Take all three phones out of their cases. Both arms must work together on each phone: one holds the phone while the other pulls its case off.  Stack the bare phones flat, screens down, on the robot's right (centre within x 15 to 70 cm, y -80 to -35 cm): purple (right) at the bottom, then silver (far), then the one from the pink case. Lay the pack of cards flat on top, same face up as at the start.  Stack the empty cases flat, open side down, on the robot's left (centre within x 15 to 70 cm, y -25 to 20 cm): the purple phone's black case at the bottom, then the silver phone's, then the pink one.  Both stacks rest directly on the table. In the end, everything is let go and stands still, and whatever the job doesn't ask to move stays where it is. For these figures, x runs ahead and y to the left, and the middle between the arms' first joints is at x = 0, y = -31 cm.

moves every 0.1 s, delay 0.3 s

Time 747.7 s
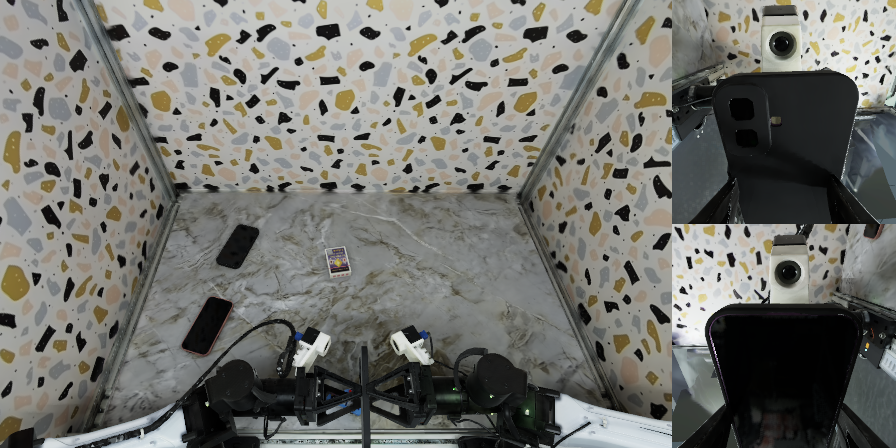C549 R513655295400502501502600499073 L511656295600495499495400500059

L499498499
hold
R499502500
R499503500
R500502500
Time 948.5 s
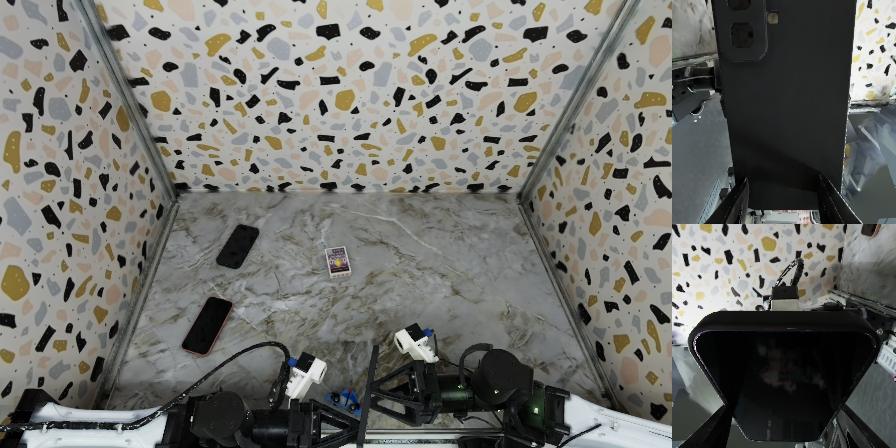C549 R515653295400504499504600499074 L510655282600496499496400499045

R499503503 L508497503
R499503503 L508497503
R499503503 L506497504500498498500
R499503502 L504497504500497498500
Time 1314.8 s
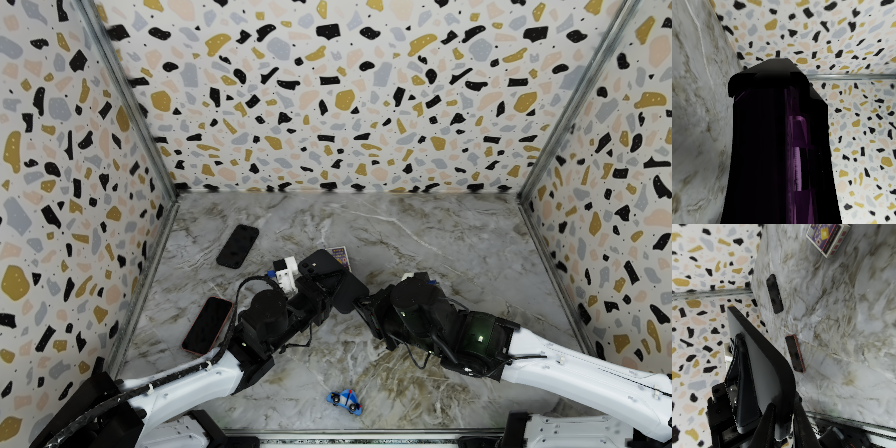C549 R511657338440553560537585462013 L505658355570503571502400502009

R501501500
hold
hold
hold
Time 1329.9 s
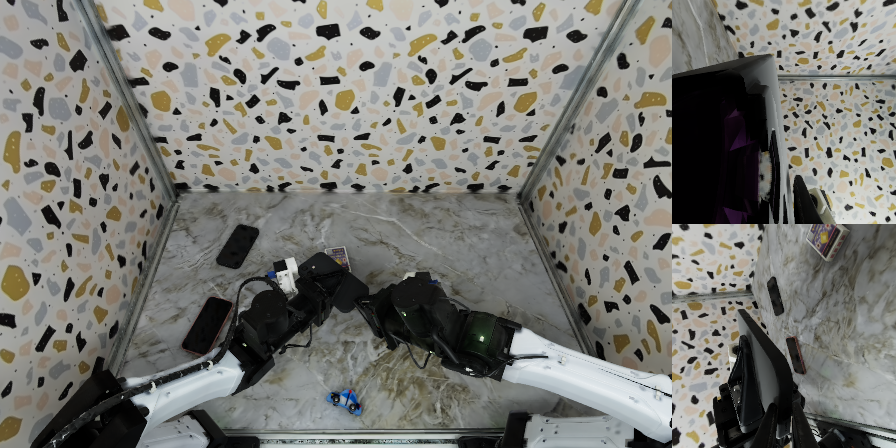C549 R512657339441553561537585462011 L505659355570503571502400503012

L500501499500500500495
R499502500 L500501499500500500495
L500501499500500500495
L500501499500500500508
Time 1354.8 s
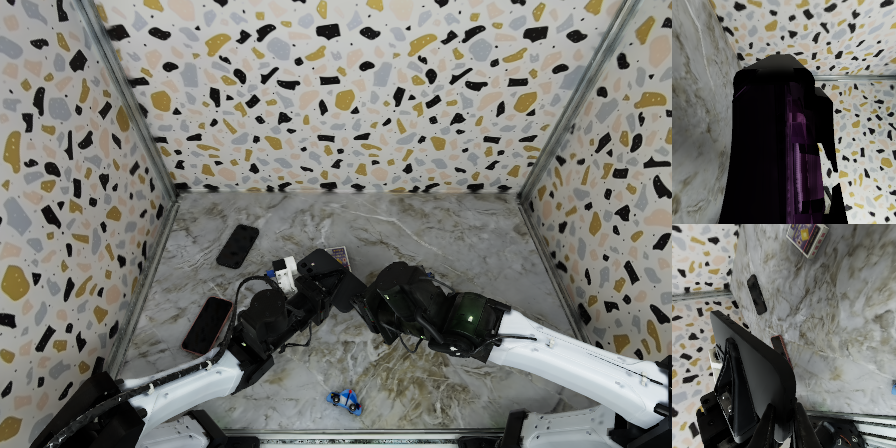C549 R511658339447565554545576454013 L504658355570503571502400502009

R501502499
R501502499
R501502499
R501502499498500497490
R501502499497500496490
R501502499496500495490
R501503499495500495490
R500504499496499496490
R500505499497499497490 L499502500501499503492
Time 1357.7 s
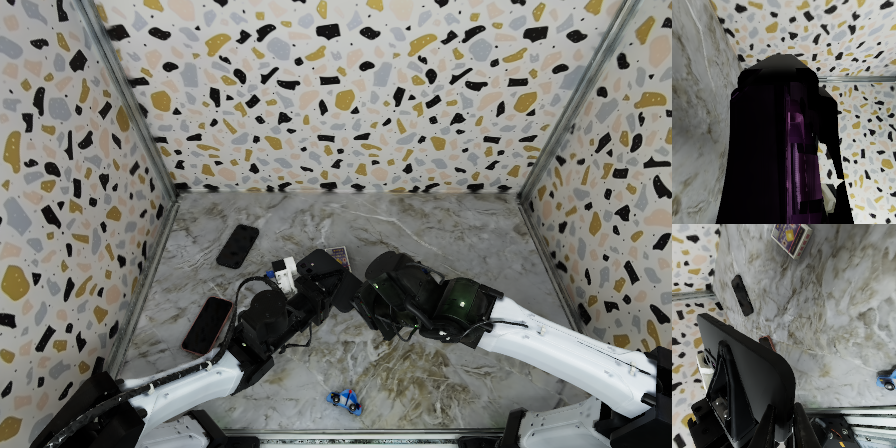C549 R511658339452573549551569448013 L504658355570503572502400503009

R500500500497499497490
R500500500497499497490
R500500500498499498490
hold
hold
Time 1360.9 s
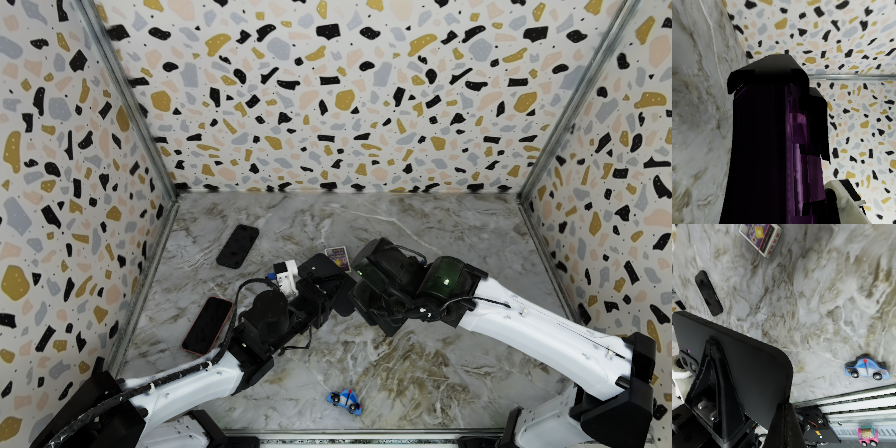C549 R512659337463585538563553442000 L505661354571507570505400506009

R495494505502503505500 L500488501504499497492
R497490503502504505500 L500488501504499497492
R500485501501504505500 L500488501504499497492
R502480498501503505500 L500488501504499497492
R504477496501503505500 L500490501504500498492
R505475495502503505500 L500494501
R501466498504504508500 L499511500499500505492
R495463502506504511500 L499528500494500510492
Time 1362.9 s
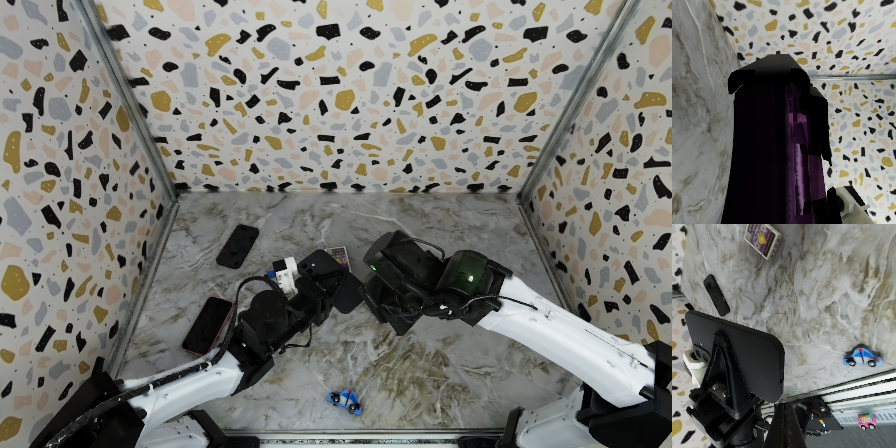C549 R515651335462584539559554440000 L505658355570503571502400502009

R500504500 L500498501
R501504499 L500497500
R501504499 L500497500
R501504499 L500497500
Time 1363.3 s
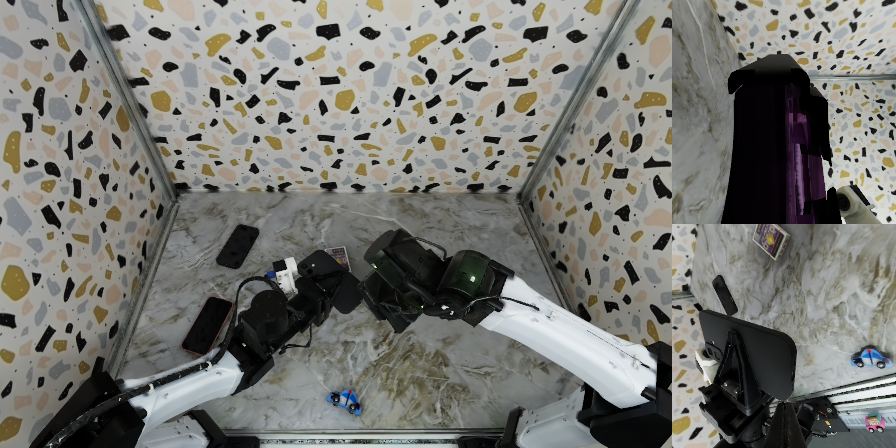C549 R515650336460582541558557441000 L505659355570503571502400503009

R501504499 L500497500
R501504499 L500497500
R501504499 L500497500
R501504499 L500497501
R500503500 L500497501
R500502500 L500497501
L500497500
L500497500
R500504500505500505532 L500498500
R501506499511500510532
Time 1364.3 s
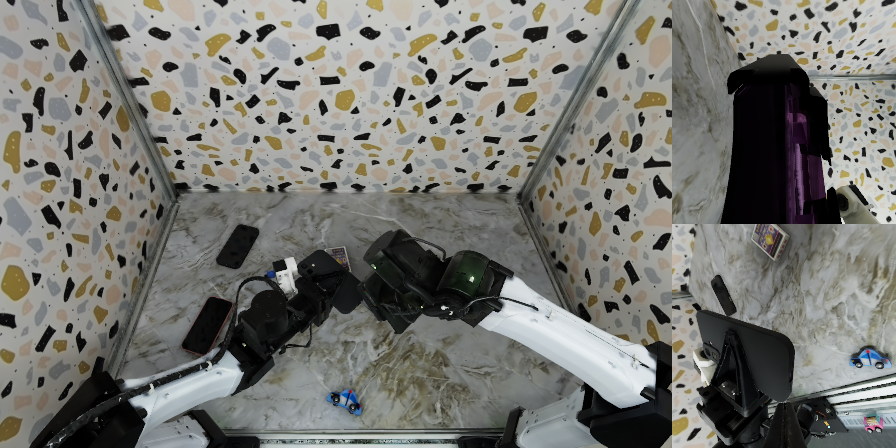C549 R515650336461583540558556441000 L505658355570503571502400502009

R501503499516500516521
R497488503521501523500
R492480508523501527500
R490480509524502528500
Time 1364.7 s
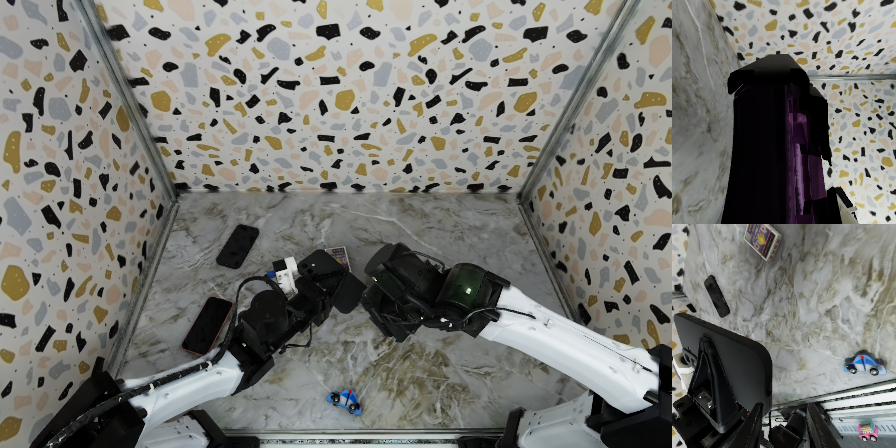C549 R517657334461582542559557443031 L505658355570503571502400502009

R489481509524501527500
R489479509524501528500
R489475509524501528500
R490472508525501529500
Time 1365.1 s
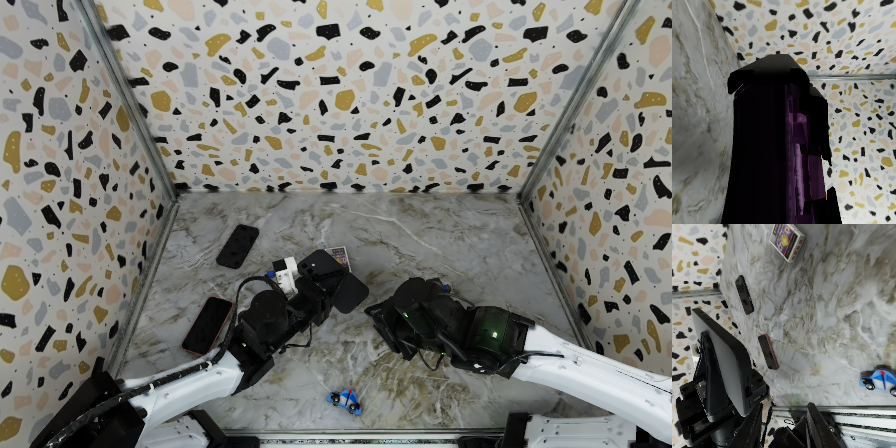C549 R518661333447565555548576455031 L505658355570503571502400502009

R491470506525501530500
R493469506525501530500
R494467505525501531500
R495464504526501532500
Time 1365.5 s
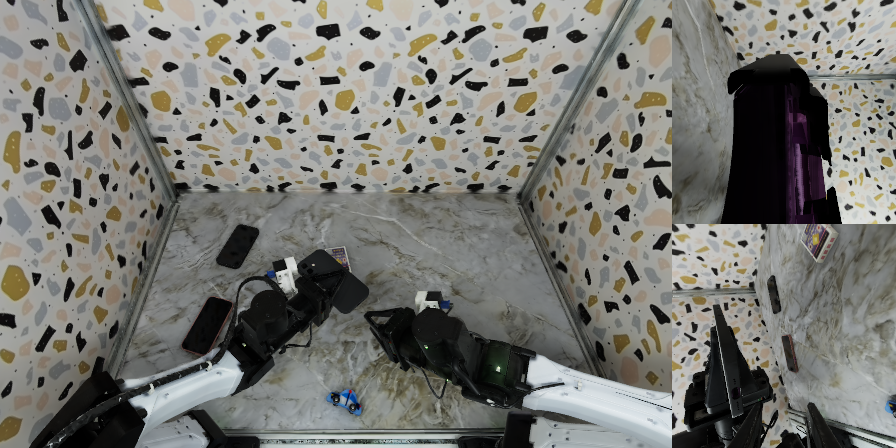C549 R518665333437544564533590471031 L505658355570503571502400502009

R496461503520501526500
R496460502514500521500
R497458502510500517500
R498468501507500512500
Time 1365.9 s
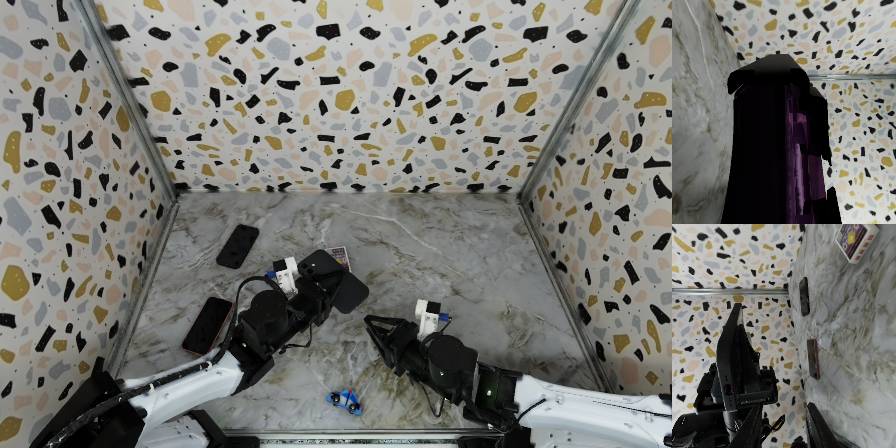C549 R517668333432519570516598489031 L505658355570503571502400502009

R499478500505500508500
R499483500504500506500
R499487500503500505500
R499491499502499503500
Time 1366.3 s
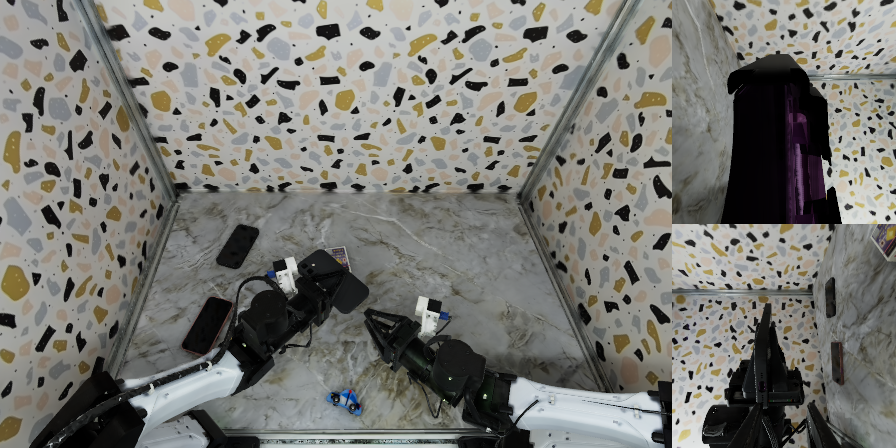C549 R517661334431506572505600497031 L505658355570503571502400502009

R499495499
R499498499
hold
hold
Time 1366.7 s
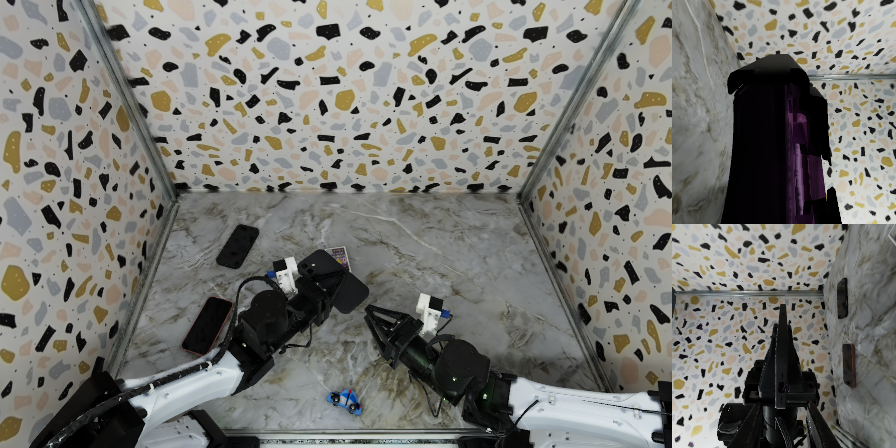C549 R517658334431500572500600500031 L505658355570503571502400502009

R493500506
R486500513
R487499512
R486492513
R487486513501500504500
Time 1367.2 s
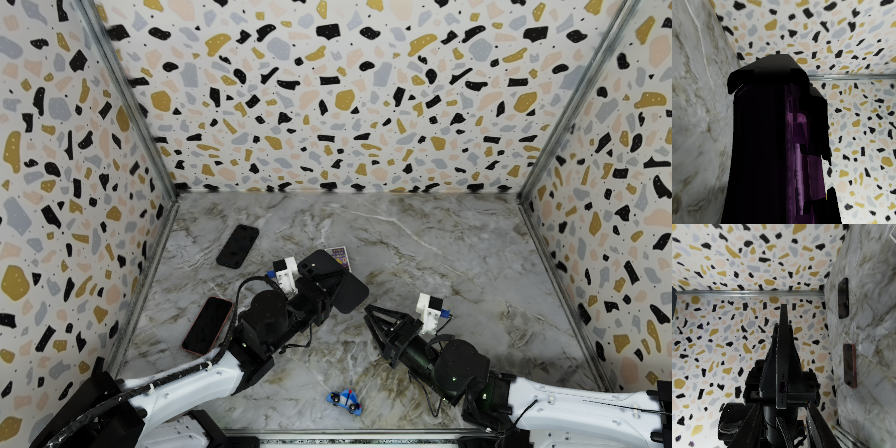C549 R516659335430501572501600500031 L505658355570503571502400502009

R486487514501500504500
R488491513
R490491511
R491491510
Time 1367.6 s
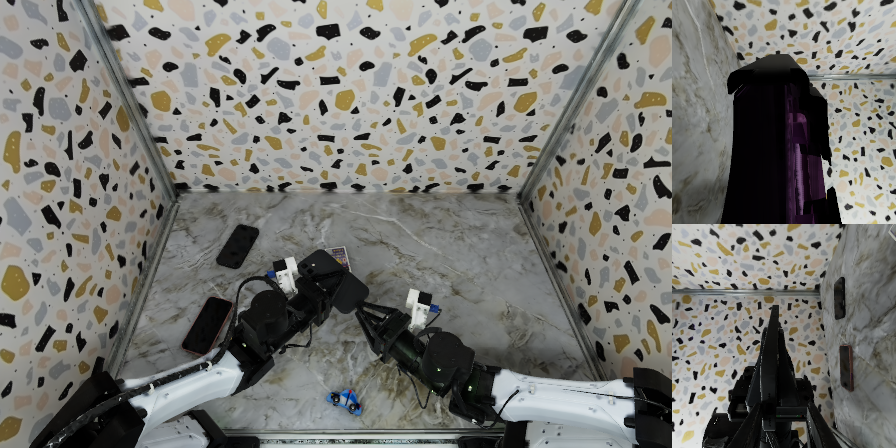C549 R512660338430503572503600499031 L505658355570503571502400502009

R491490509
R492491509
R492492510
R493492509
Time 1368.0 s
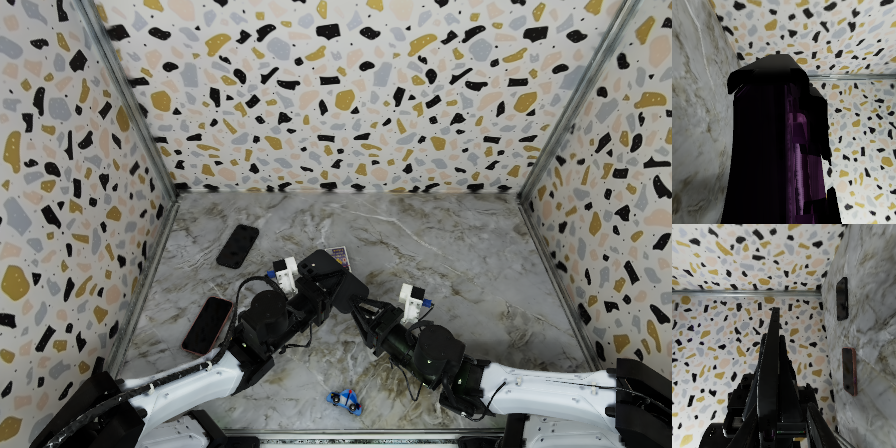C549 R509660341430502572502600499031 L505658355570503571502400502009

R495493507
R497493505
R498493504
R498493504
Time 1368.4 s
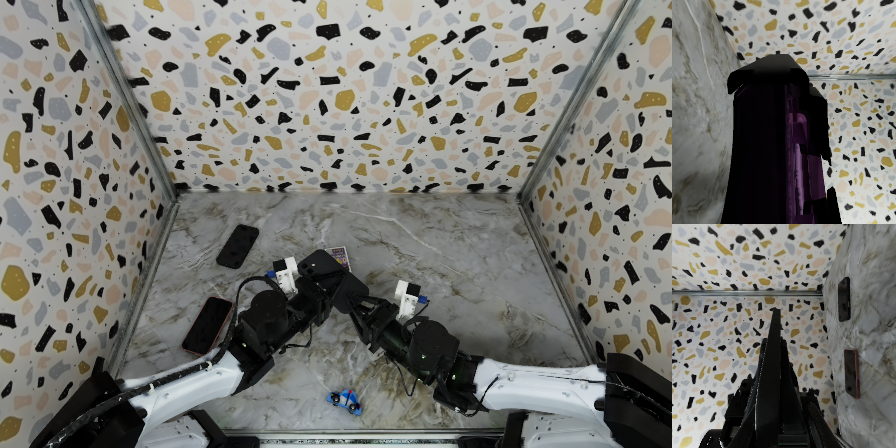C549 R507659342430502572502600499031 L505658355570503571502400502009

R498494504
R498494504
R499497502
hold
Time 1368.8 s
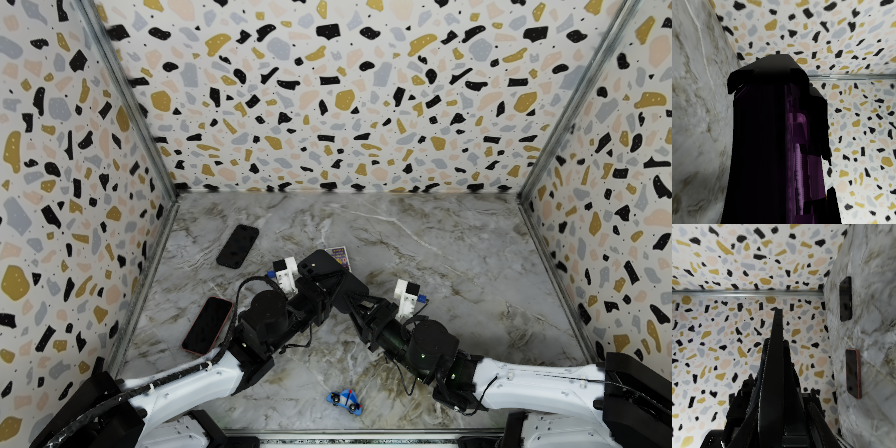C549 R507659343430501572501600499031 L505658355570503571502400502009

hold
hold
R500501500500500500495
R500501500500500500495
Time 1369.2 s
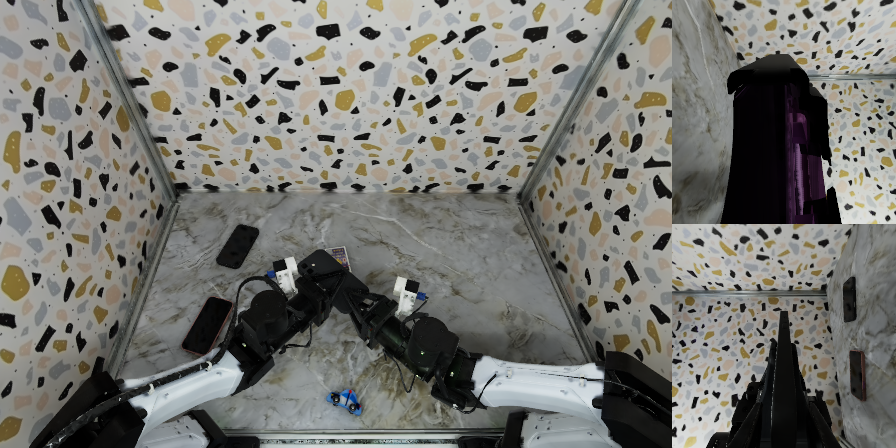C549 R507658343430500572500600500031 L505658355570503571502400502009

R500500500500500500495
R500500500500500500495
R500500500500500500495
R500500500500500500495
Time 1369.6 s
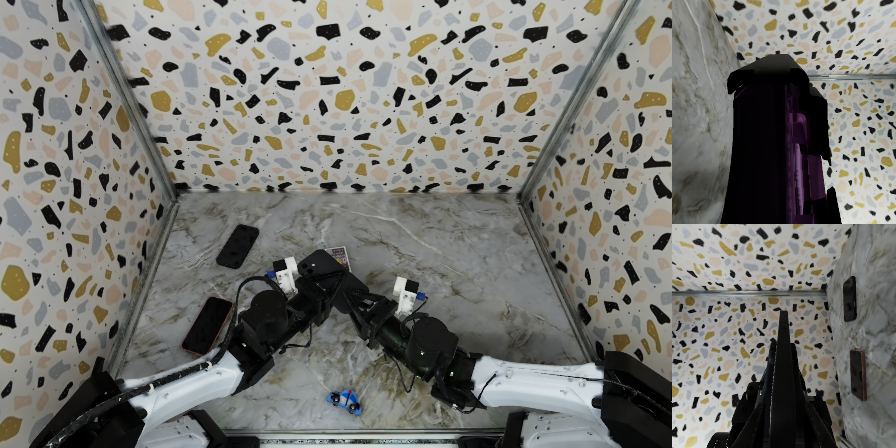C549 R507658343430500572500600500027 L505658355570503571502400502009

R500500500500500499495
R500500500500500499495
R500500500500500500495
R500500500500500500495
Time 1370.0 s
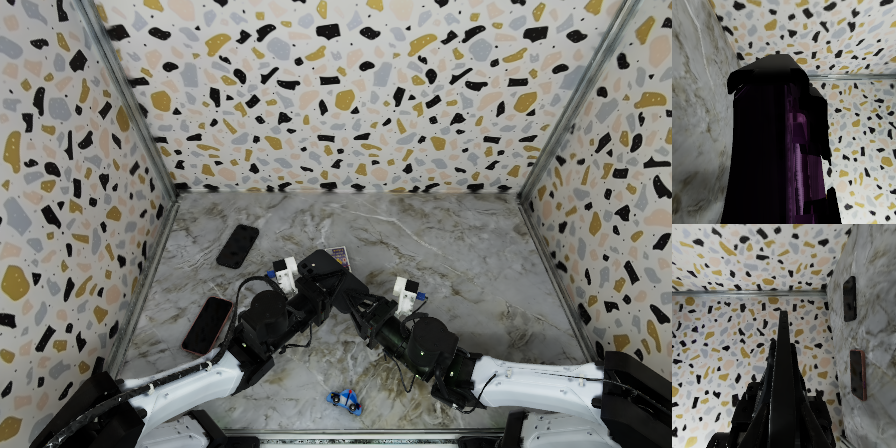C549 R507658343430500572500600499021 L505658355570503571502400502009

R500500500500500500495
R500500500500500500495
R500500500500500500495
R500500500500500499495
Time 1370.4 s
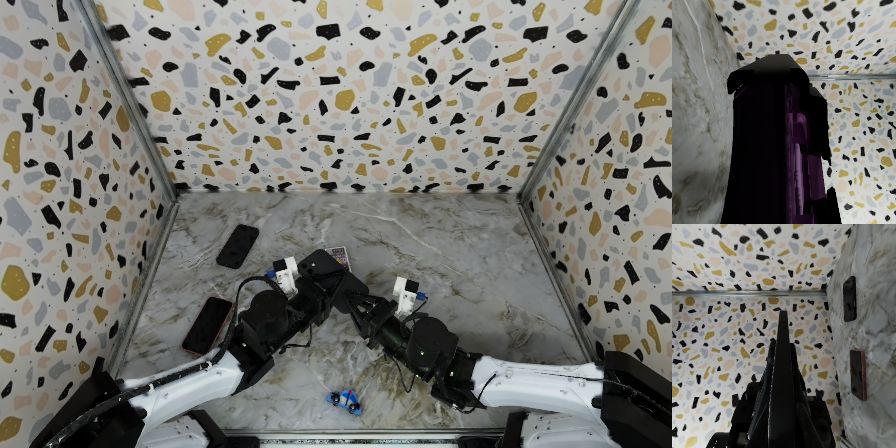C549 R507658343430500572500600499014 L505658355570503571502400502009

R500502500500500499495
R500502500500500499495
R500502500500500498495
R500502500500500498508
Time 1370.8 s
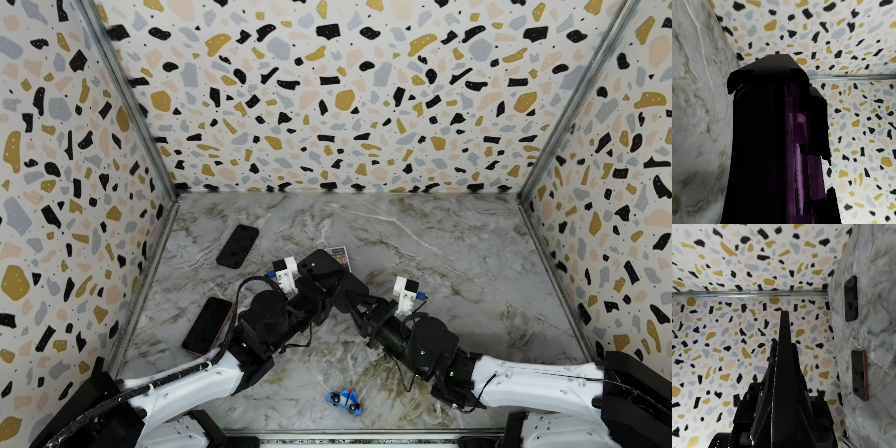C549 R507657343430500572499600499009 L505658355570502571502400502009

R500502500
R500502500
R500502500
R500502500
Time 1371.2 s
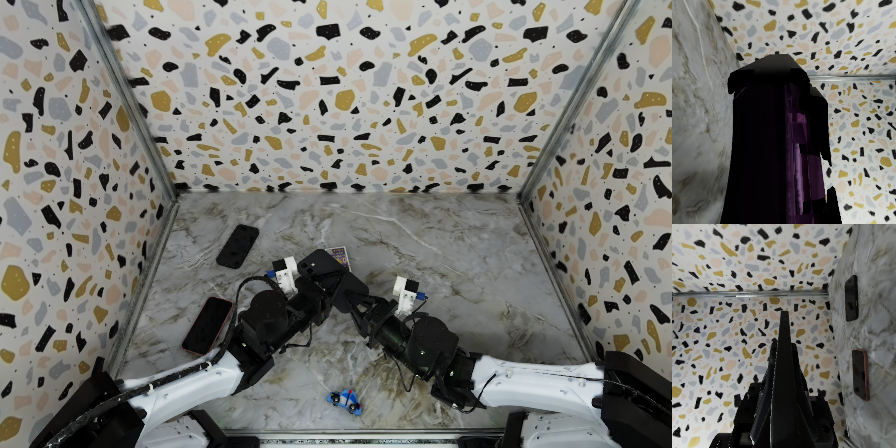C549 R507657343430500572499600499009 L505658355570502571501400502009

R501502500
R501502500
R501502500
R501502500
R501502500
R500503500
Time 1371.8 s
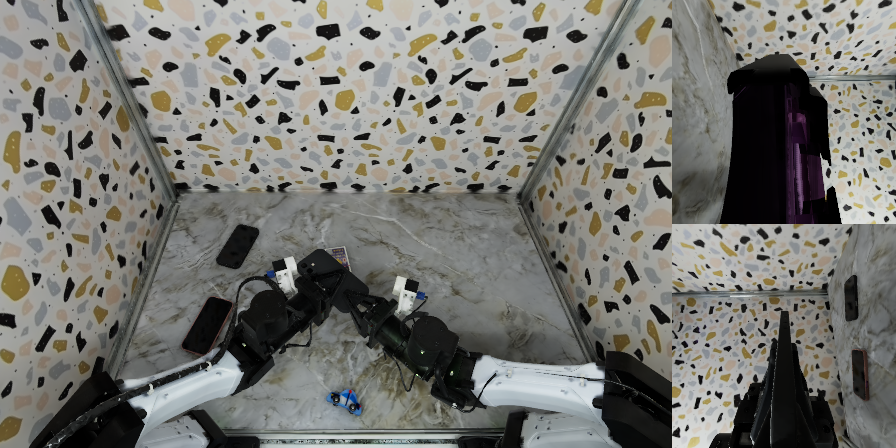C549 R506657343430500572499600499009 L505658355570502571501400502009

R501503500
R501503500
R500502500500500499490
R500503500
R501503500
R500502500
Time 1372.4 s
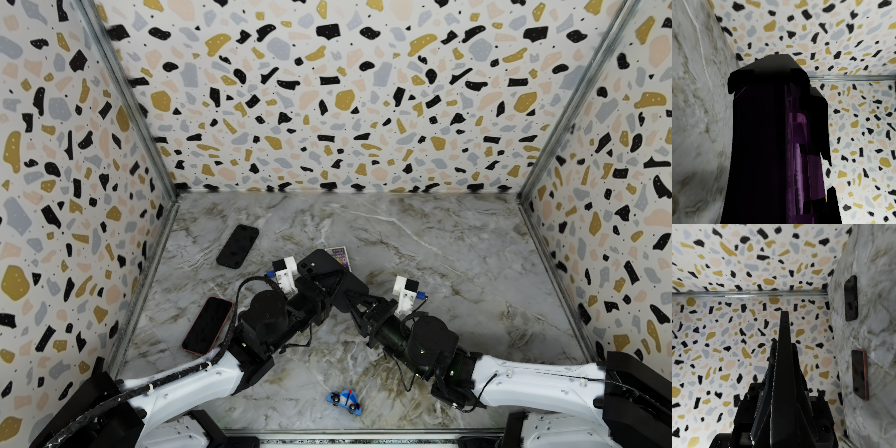C549 R506657343430500572499600499009 L505658355570502571501400502009

R500503500
R500503500
R501502500
R500502500
R500503500
R500502500
R500502500
R500502500
R500502500
R500502500
R500502500
R500502500
R500502500
R500502500
R500502500 L500501500500500500532
L500501500500500500532
L500501500499500499523
R500491500500500506493
R500491500500500506493
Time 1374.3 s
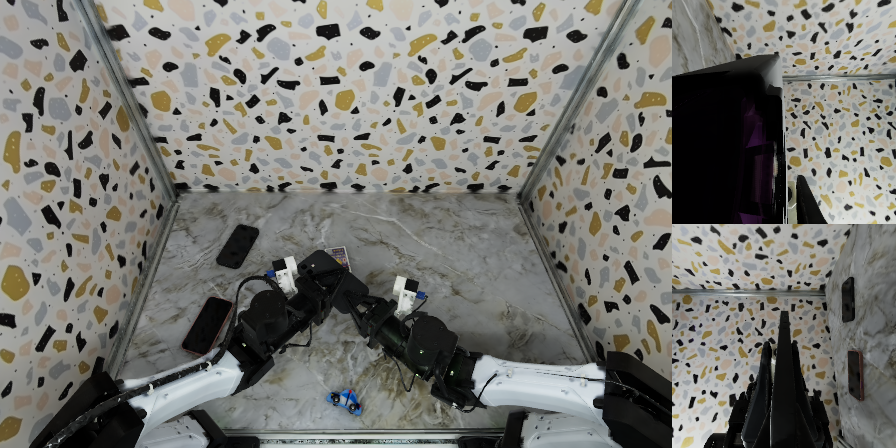C549 R506659343430503571504600500008 L505658355570502571502400501028

R500491500500500506493
R500491500500500506493
R500491500500500506493
R500491500501500505493
R500491500501500505493 L500502501
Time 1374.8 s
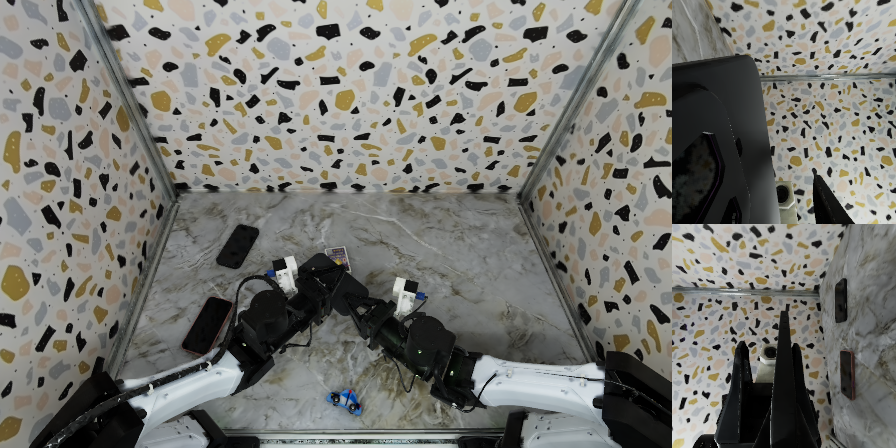C549 R507660343430504571505600499008 L505658355570502571502400501039

R500491500501500504493 L500503501
R500492500501500503493 L500503500
R500493500 L499504500
R500494500 L499505500
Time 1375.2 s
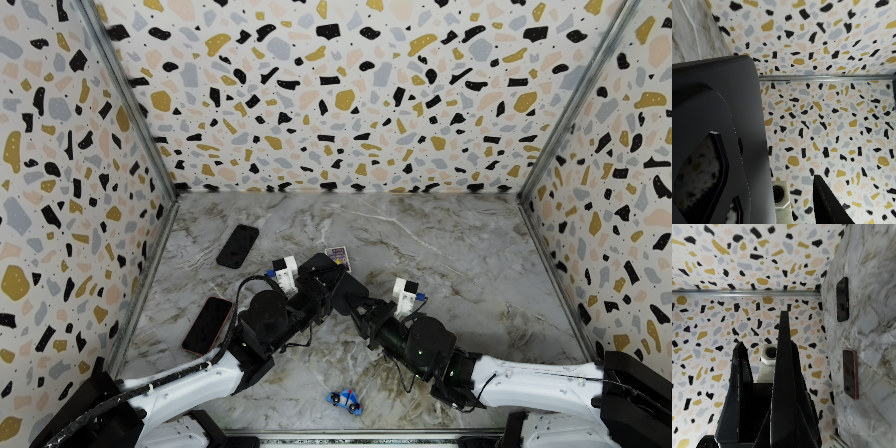C549 R507660343430503571503600498008 L505657355570501571500400501039

R500494500 L499505500
R500495500 L500505500
R500496500 L500505500
R500497500 L500505500
